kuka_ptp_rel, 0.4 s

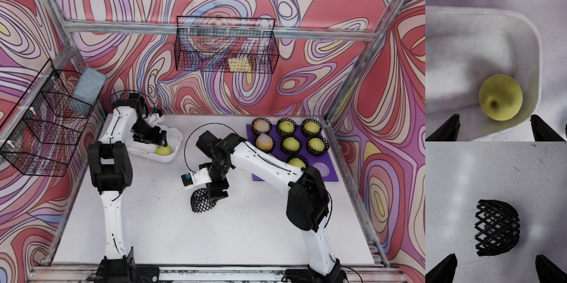R joints 47 122 109 -69 -17 -60, 269 52 118, -11 28 -95, 95 31 -2, 88. L joints 3 134 124 -72 18 21, 489 273 96, 14 -31 -94, -34 -91 25, 80. Camera -121 54 886, 62 -2 -78, 1 -100 3

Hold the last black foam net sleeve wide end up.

R: PTP_REL {A1 0.85, A2 1.73, A3 -4.11, A4 6.21, A5 0.30, A6 0.08}
R: GRIP(87.5)
L: GRIP(80.4)
